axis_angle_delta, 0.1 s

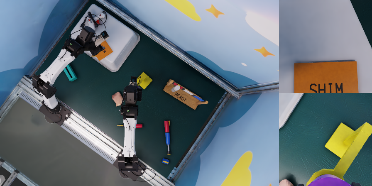R 394 -47 180, 51 27 -82, 49 -87 1, 50. L 485 257 203, 47 -20 -86, -38 -93 1, 47. Camera 313 -144 1471, 6 4 -100, 58 -81 0

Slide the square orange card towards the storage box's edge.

right position: 0.3 0.1 -1.5; rotation: -0.75 0.67 -0.01 2.0; gripper: 7.2
left position: -4.7 1.8 3.4; rotation: 0.02 0.81 -0.59 0.5; gripper: 4.6
